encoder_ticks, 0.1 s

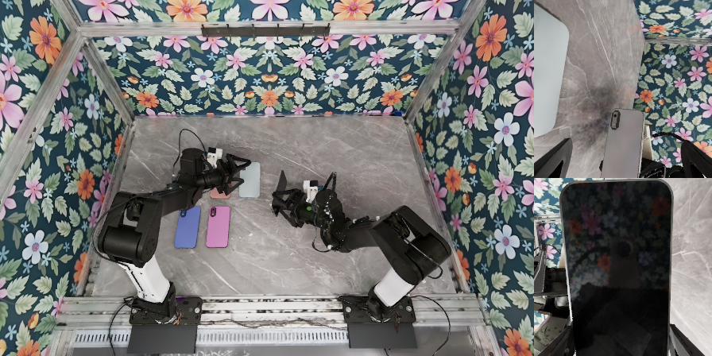R joints 34 96 26 50 -23 84, 302 -26 108, 50 81 -31, -20 -24 -95, 72. L joints -12 103 49 25 47 -68, 400 89 132, 41 -84 -34, 15 -31 94, 94. Camera -121 10 970, 51 0 -86, -1 -100 -1
2435,3136,2349,2621,1786,3008,72,1908,3216,2609,2329,2587,1274,94

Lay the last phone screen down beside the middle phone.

2474,3205,2415,2787,1823,3055,55,1919,3236,2590,2467,2677,1218,95
